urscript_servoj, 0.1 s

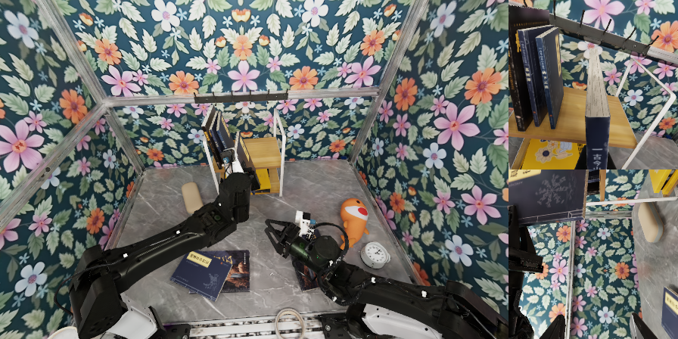R joints 46 58 14 46 -2 90, 235 -57 221, 67 74 1, 1 1 -100, 49. L joints -52 90 73 12 -48 -21, 383 18 354, 100 -7 -6, -5 -96 29, 8. Camera -99 0 821, 70 -3 -71, -6 -100 -2
servoj([0.8051, 1.0160, 0.2410, 0.7982, -0.0321, 1.5701]) # right
rq_move(121) # right
servoj([-0.9072, 1.5696, 1.2786, 0.2116, -0.8389, -0.3688]) # left
rq_move(234) # left

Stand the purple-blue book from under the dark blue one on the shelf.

rq_move(120) # right
servoj([-0.9130, 1.6400, 1.3531, 0.3019, -0.9427, -0.1418]) # left
rq_move(255) # left
